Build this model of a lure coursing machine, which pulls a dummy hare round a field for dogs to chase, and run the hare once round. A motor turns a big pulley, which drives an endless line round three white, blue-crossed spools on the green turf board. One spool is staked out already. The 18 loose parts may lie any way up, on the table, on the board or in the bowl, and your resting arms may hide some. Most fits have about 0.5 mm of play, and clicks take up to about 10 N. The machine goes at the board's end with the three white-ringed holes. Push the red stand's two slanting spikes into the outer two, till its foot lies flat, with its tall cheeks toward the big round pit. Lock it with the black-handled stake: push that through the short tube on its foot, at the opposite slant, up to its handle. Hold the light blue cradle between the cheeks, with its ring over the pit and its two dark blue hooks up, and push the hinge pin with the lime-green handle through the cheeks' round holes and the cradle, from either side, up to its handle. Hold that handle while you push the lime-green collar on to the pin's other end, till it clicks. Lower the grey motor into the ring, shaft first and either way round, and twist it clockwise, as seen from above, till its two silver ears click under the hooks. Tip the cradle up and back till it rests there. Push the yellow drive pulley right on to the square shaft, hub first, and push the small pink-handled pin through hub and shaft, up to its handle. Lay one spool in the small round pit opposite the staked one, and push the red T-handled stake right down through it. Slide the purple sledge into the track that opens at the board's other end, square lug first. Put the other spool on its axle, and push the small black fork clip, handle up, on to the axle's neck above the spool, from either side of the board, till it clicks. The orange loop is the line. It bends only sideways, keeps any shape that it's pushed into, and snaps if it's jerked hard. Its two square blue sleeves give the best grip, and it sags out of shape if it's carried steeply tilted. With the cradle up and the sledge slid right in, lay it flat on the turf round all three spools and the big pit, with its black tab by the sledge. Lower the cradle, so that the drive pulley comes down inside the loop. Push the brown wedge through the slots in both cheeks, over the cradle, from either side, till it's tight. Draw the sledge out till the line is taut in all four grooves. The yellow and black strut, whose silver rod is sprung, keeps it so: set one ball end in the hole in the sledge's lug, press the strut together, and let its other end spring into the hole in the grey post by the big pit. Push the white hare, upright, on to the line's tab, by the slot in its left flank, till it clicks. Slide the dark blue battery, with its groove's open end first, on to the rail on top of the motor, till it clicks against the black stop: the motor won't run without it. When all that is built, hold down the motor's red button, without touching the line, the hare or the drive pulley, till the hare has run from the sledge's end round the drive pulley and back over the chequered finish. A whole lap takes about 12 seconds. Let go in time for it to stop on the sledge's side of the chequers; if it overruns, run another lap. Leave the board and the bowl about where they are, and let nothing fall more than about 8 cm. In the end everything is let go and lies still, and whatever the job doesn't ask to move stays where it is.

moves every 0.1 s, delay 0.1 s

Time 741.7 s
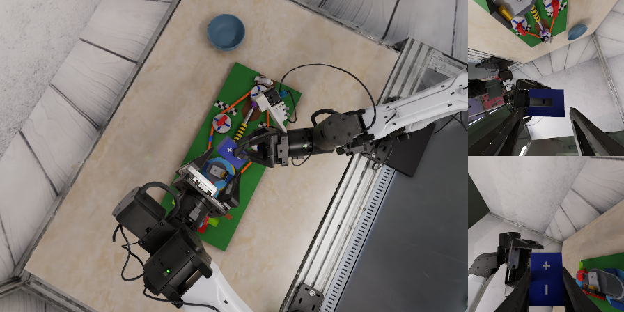C583 R502641270401494487489592537040 L498640264548543577429468562067

L492505488497497499500
L485510475494496498500
L486509476494496498500
R499505500501501498490 L484513473492495497505
R499510501502501496490 L484516473491495497505
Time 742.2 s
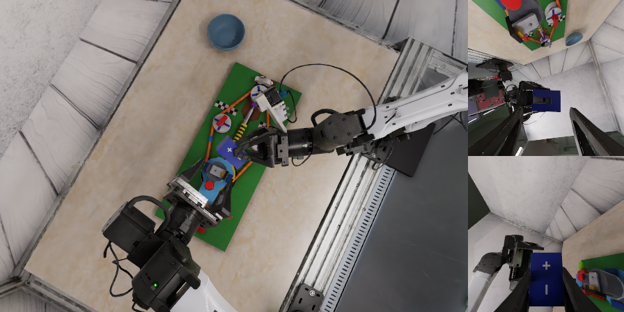C583 R502641270401494487489592537040 L493641258545544577425471560068

R499514502503502495490 L481518471490494496500
R495516501506502490490 L477522467489493496513
R491518500509503487490 L477524467489493495513
R488517499511504485490 L480524468489493495507
